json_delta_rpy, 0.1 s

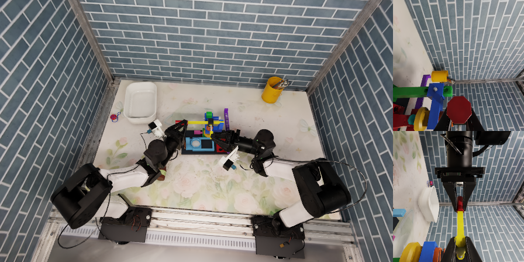R 285 -24 210, 19 98 2, -2 -2 100, 12. L 330 100 215, 91 -41 1, -2 -2 100, 18. Camera -107 35 911, 51 2 -86, 7 -100 2

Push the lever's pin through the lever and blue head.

{"right": {"position": {"x": 0.9, "y": 0.1, "z": 0.0}, "grip": 0.00}, "left": {"grip": 0.03}}
